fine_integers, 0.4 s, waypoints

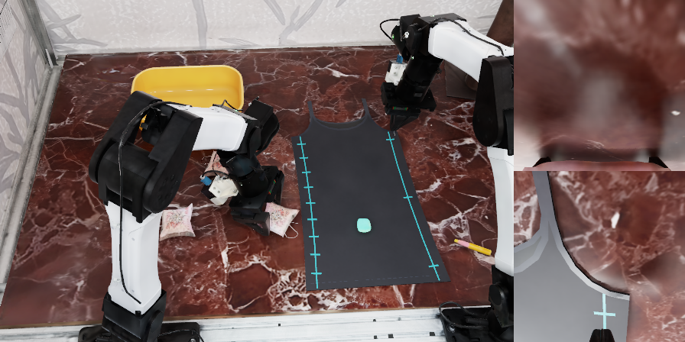R 439 -206 42, -2 13 -99, -1 -99 -13, 1. L 240 74 15, -15 -34 -93, 92 -40 -1, 64. Camera -315 130 883, 61 -3 -79, -5 -100 0
43925,-20643,4178,-30074,85,367,97,24040,7433,1454,24216,15958,-4753,6357

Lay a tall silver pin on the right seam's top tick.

44179,-20564,2578,-30077,53,315,0,24086,7485,1472,24192,15978,-4683,4198
